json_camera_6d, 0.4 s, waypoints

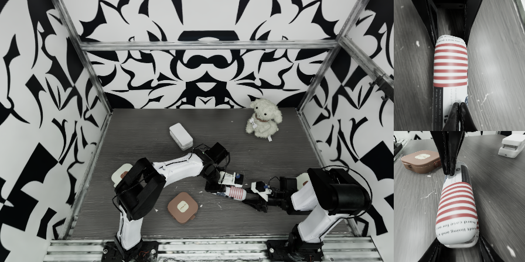R 213 286 886, -91 3 42, 26 -75 61, 43. L 112 248 856, 48 66 58, -24 74 -63, 0. Camera 885, 1 -63 -78
{"right": {"position": [0.213, 0.286, 0.886], "rotation": [-0.333, -0.665, -0.669, 0.256, -0.746, 0.614], "gripper": 0.043}, "left": {"position": [0.112, 0.248, 0.856], "rotation": [0.843, -0.160, -0.513, -0.245, 0.736, -0.631], "gripper": 0.000}}

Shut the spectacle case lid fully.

{"right": {"position": [0.213, 0.286, 0.886], "rotation": [-0.333, -0.665, -0.668, 0.255, -0.746, 0.615], "gripper": 0.000}, "left": {"position": [0.115, 0.244, 0.872], "rotation": [0.845, -0.143, -0.515, -0.249, 0.748, -0.615], "gripper": 0.000}}
